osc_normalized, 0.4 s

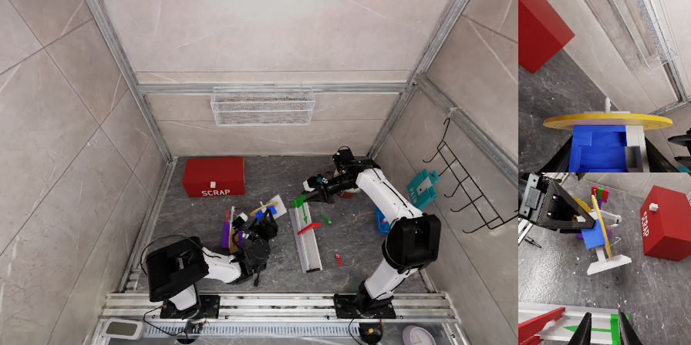R 326 -113 226, -2 80 -60, 97 16 19, 26. L 274 46 176, 99 -12 -6, -2 -58 81, 56. Camera -116 60 901, 64 0 -77, 0 -100 0

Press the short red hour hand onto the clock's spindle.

[-0.077, -0.276, -0.095, -0.080, 0.151, -0.308, 0.43, 0.000, 0.000, 0.000, 0.000, 0.000, 0.000, 0.67]
